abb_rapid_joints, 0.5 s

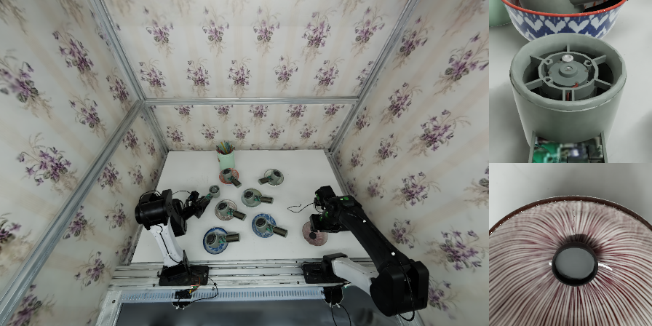R joints 7 65 48 -73 0 11, 154 -279 112, 1 0 -100, -4 -100 0, 47. L joints 14 117 20 71 53 21, 347 255 38, 73 -63 -27, -65 -76 0, 36. Camera -122 58 896, 65 -2 -76, -2 -100 1
T_ROB_R: MoveAbsJ [7.0,64.7,47.7,-73.3,0.2,10.8], vmax, fine, tool0;
T_ROB_R: g_MoveTo 47.4;
T_ROB_L: MoveAbsJ [14.2,117.2,19.6,71.1,52.6,21.2], vmax, fine, tool0;
T_ROB_L: g_MoveTo 35.6;

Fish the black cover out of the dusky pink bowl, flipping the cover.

T_ROB_R: MoveAbsJ [6.5,65.3,45.0,-70.8,0.3,10.8], vmax, fine, tool0;
T_ROB_R: g_MoveTo 46.8;
T_ROB_L: MoveAbsJ [14.2,117.5,18.7,71.1,53.2,21.7], vmax, fine, tool0;
T_ROB_L: g_MoveTo 0.0;
